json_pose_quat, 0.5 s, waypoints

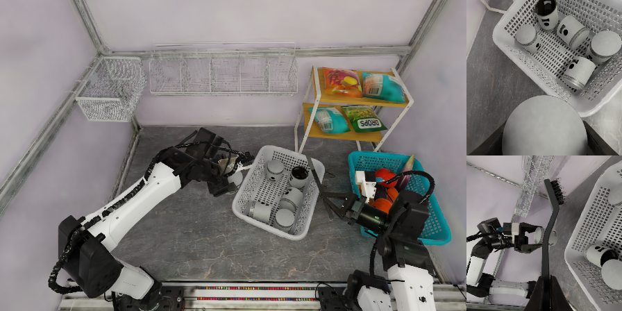R 210 -203 267, 59 80 -11, 24 -31 -92, 8. L 298 61 226, 34 -49 -80, -93 -28 -23, 65. Camera -120 39 852, 63 2 -78, 1 -100 -2
{"right": {"position": [0.210, -0.203, 0.267], "rotation": [0.580, -0.741, 0.092, -0.326], "gripper": 0.008}, "left": {"position": [0.298, 0.061, 0.226], "rotation": [0.088, 0.741, -0.593, 0.303], "gripper": 0.065}}

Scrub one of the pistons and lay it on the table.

{"right": {"position": [0.166, -0.153, 0.231], "rotation": [0.626, -0.747, -0.003, -0.225], "gripper": 0.000}, "left": {"position": [0.280, 0.083, 0.217], "rotation": [0.116, 0.626, -0.716, 0.285], "gripper": 0.052}}
